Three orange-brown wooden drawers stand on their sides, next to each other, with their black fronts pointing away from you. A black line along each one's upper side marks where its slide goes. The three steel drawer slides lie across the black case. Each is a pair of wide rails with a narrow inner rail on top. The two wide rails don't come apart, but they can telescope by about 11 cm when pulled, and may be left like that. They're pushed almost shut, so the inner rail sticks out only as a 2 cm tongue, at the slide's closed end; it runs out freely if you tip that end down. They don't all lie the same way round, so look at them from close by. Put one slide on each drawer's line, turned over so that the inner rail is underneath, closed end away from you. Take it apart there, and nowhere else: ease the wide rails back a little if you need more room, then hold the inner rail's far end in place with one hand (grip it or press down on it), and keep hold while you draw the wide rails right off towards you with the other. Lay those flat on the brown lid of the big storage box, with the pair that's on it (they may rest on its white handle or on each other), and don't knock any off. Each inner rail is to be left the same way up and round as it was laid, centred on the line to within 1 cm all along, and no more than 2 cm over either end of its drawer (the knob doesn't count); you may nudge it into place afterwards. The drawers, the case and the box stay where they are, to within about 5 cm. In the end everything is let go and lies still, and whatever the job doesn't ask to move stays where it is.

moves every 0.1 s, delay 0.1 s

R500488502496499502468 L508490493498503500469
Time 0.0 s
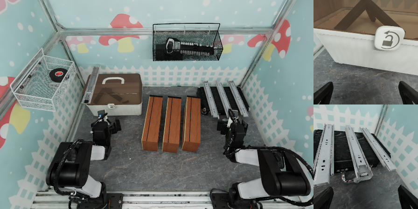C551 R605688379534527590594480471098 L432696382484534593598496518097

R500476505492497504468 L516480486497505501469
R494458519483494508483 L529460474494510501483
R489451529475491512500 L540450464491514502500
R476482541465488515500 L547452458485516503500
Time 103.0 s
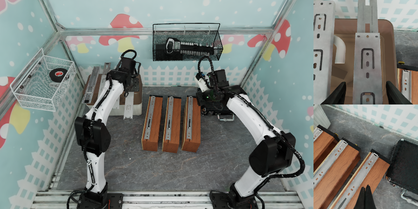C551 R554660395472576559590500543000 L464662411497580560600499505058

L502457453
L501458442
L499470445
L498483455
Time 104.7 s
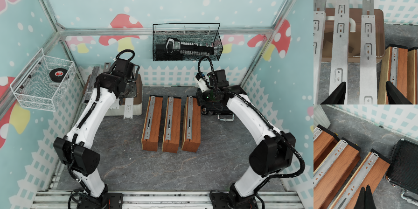C551 R554660395472576559590500543000 L465646388498579562600499505058

hold
hold
hold
hold
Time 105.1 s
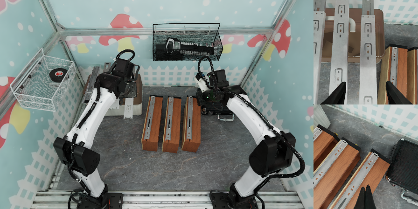C551 R554660395472576559590500543000 L465646388498579562600499505058

hold
hold
hold
hold
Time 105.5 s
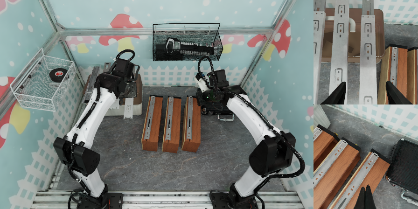C551 R554660395472576559590500543000 L465646388498579562600499505058

hold
hold
hold
hold
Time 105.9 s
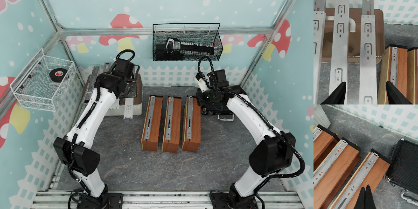C551 R554660395472576559590500543000 L465646388498579562600499505058

done
